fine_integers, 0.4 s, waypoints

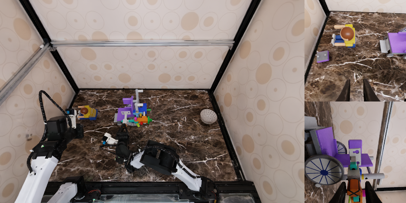R 310 101 141, 100 2 6, -6 0 100, 32. L 274 325 213, 76 5 -65, 7 -100 0, 21. Camera -109 -58 888, 64 -1 -77, 0 -100 1
30985,10074,14064,11532,11780,12537,3187,27363,32532,21256,-28290,-975,-13034,2050

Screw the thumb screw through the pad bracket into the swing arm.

31087,10084,13958,11532,11780,12537,1720,27372,32544,21264,-28285,-980,-13042,2066
